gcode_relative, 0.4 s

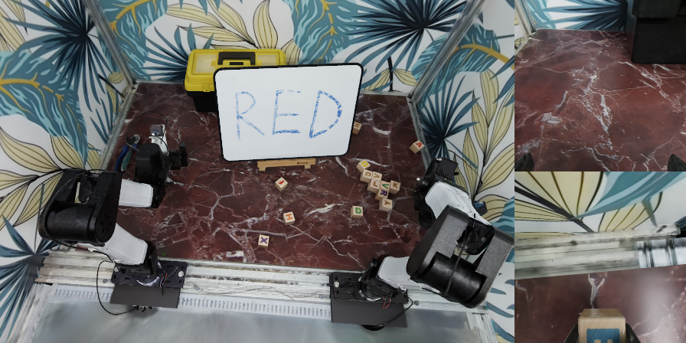R 186 -504 64, -4 -57 -82, -100 8 0, 29. L 381 318 85, 91 10 -39, 10 -99 -2, 93. Camera -116 2 841, 49 2 -87, 6 -100 1

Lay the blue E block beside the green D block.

T1 G91 G1 X0.9 Y1.8 Z0.4 A0.3 B0.0 C0.1 S0.0
